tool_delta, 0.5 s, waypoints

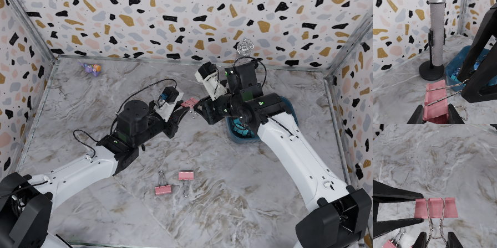R 53 647 389, -58 71 41, 74 25 62, 20. L 5 661 394, 71 25 66, 68 0 -73, 26. Camera 873, 2 89 46, 100 -2 0

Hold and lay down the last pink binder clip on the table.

R500500500500500500496 L500500500500500500491
